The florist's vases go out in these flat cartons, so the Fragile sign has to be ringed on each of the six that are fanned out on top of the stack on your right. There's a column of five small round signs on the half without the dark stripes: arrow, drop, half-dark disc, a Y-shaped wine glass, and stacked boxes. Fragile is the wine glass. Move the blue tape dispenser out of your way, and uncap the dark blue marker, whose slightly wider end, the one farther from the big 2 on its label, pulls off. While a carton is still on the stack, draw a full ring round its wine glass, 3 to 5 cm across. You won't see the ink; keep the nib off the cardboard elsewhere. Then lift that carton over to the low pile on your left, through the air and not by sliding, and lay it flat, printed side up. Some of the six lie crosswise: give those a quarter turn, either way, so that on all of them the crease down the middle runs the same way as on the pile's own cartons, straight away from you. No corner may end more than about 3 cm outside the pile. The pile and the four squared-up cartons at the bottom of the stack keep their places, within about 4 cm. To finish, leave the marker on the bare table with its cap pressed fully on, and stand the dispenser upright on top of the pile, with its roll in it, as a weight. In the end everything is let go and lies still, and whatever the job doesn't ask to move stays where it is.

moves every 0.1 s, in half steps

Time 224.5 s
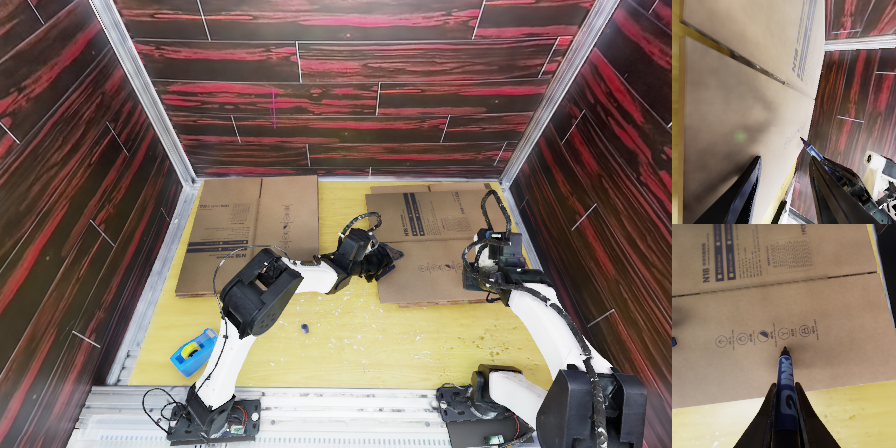C552 R586692358504585553600500493018 L542703375583544534540410517049

R474504510492488501490 L493526492494500507500
R477504518491490499490 L493526492494500507500
R481496529492492501490 L493526492494500507500
R485490534494494502490 L493526492494500507500
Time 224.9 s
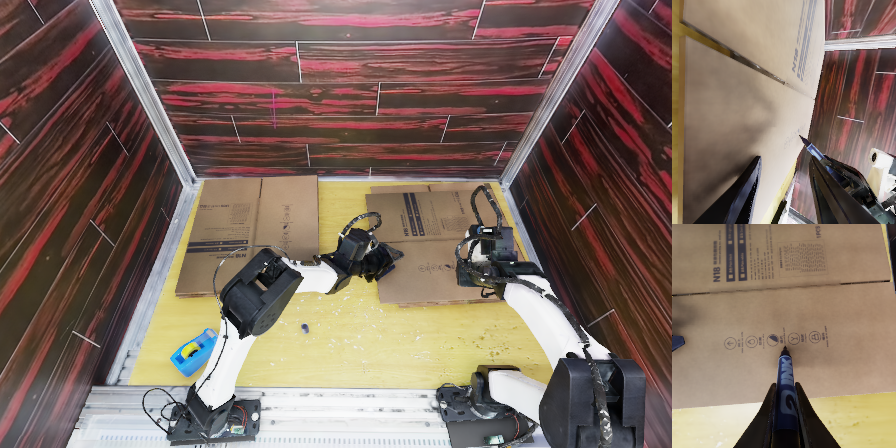C552 R583692361502586551600499497018 L542703375583544534540410517049

R493472525503496501490 L495498493495500504500
R495458515512498502490 L499470496498500501500
R499418507512496502490 L490448502499500498500
R501384504509496501490 L481428507503500497500
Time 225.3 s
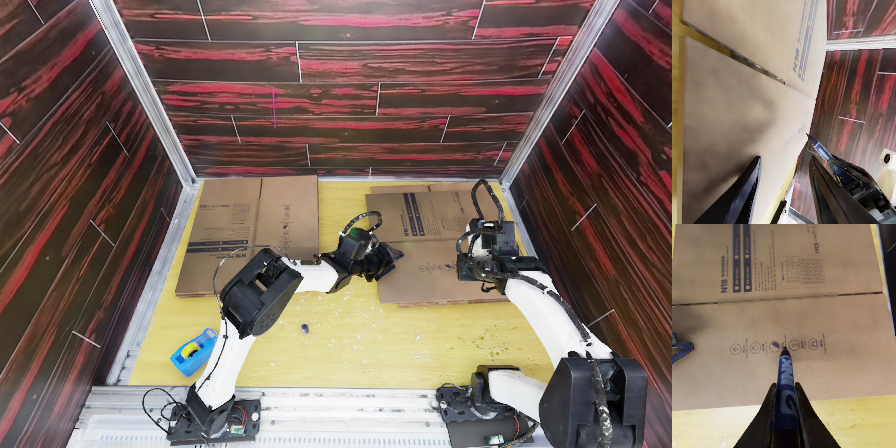C552 R582686363502584555600499498018 L542703375582545534542411518049

R509374501504492500490 L457424517503502492506
R513390488498488501490 L436424530506502489506
R517422474492488501490 L427422538511504485500
R517432467488484503490 L415420547513502484506
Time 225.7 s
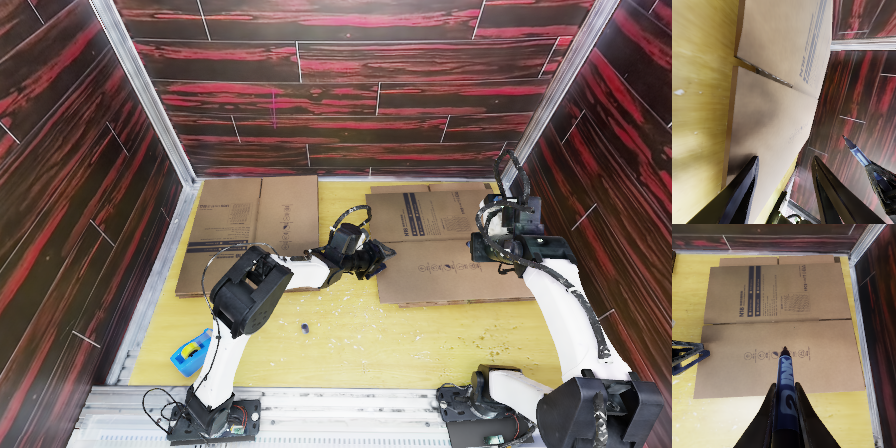C552 R585667365501581559600499500018 L535702376583547530543412520055

R516430470490482502490 L414418549516502481505
R516430474492482501490 L419418545519502482500
R504456479490482502490 L441420536519502484500
R503470480488484503490 L459408532522506480506
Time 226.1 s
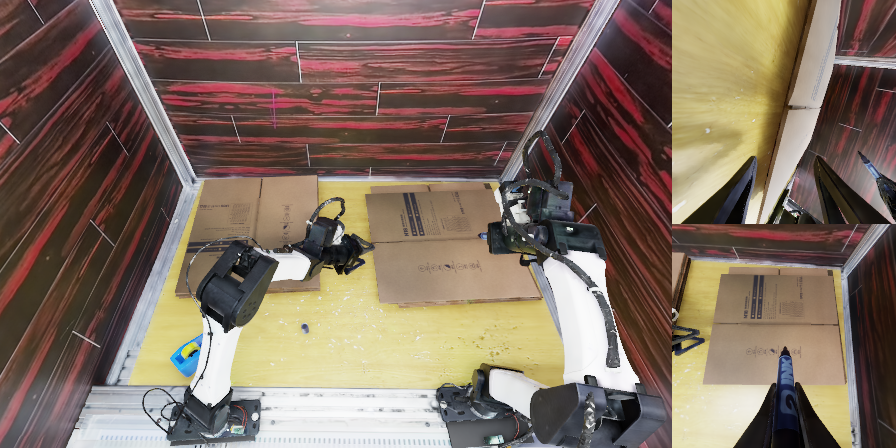C552 R588655363498581559600498506018 L521705382581549531543413525060

R501476480489486504490 L474390527527508476506
R505468485493488503490 L478388526529508476500
R504468488495488504490 L478388526530508477500
R503474490495490504490 L478384532532506477500
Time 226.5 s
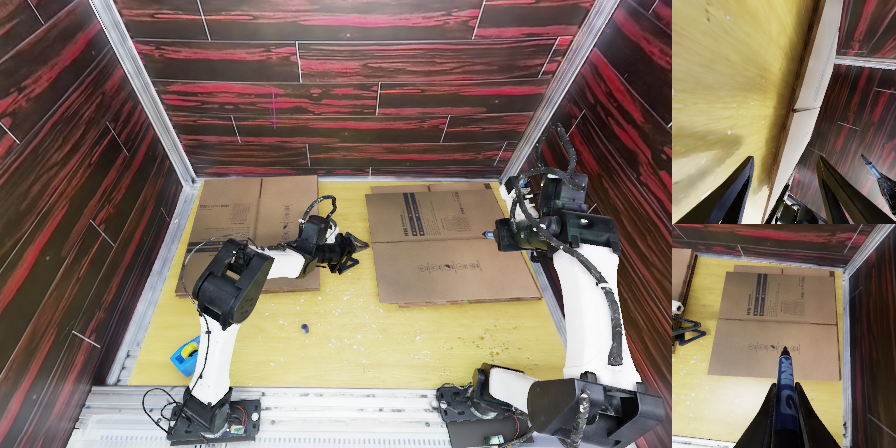C552 R589651361496582558600498509018 L517705383583548529542413526064

R501482491495490504490 L482382531532506477500
R499484492495492504490 L487382527532506477500
R500482494497492503490 L489384526532506478500
R502478495497492503490 L487384527532506478500
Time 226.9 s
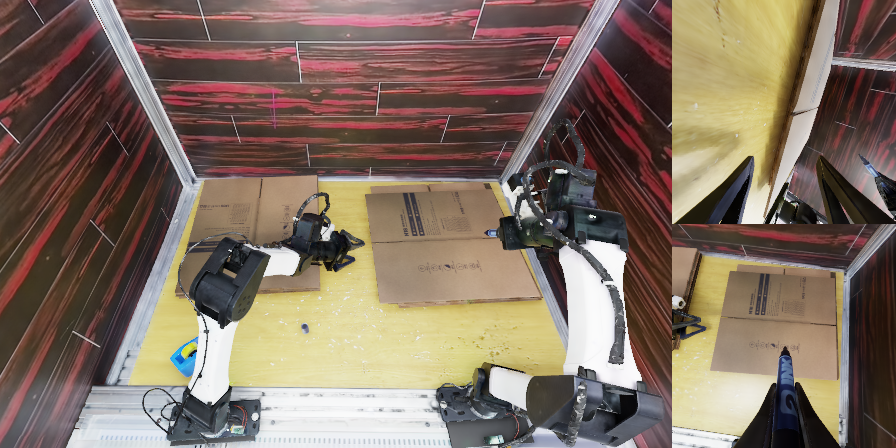C552 R590648360494582557599499512018 L514705384584547528540412525064

R502482495497494503490 L487384527532504478500
R500488496497494503490 L493386525530504479500
R498494494497496503490 L497386520531504481500
R499496496497496503490 L501386519531504481500
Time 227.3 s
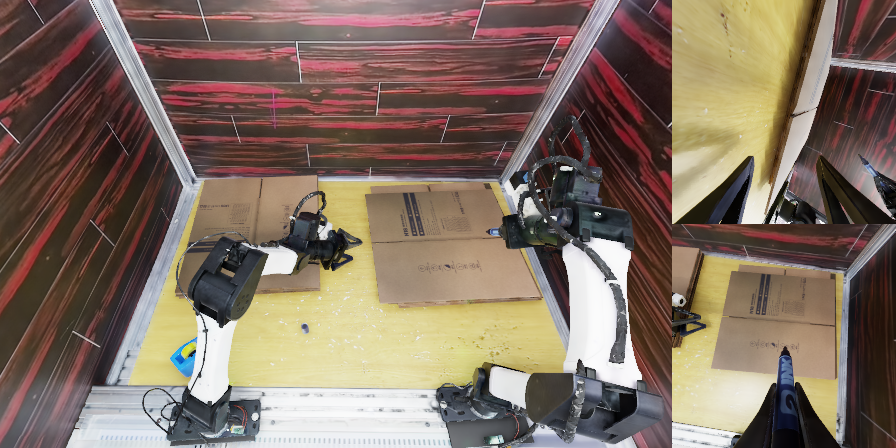C552 R590647360494582557599499513018 L513704385584546528540412525064

R499496498 L501386519531504481500
R500494500 L501386519531504481500
R500494500 L502392521531504481500
R498496501 L501410519528502484500
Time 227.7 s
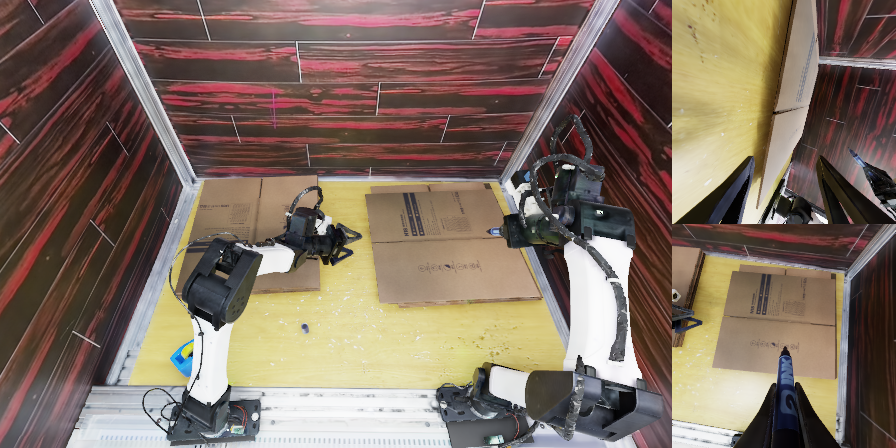C552 R590646360493582556599499514018 L513696386587540530536408519064

L503438514520502490500
L505468507510500494500
L503490503
hold
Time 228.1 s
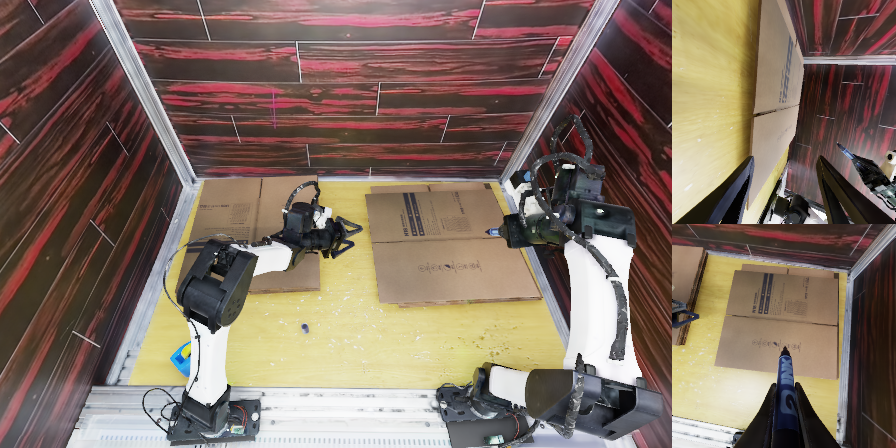C552 R590646360491583556599500515018 L513690387588534532532406512064

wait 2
L500504500
L500504500
L500504500
L500504500
